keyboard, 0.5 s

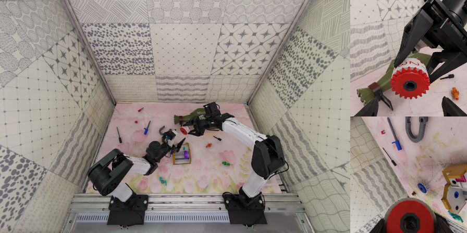R 73 694 475, -80 58 11, 48 75 -46, 54. L 23 701 433, 69 0 73, 72 14 -68, 73. Camera 882, 0 77 63, 100 0 0

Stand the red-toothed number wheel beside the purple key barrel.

R> x42 L> d13 w12
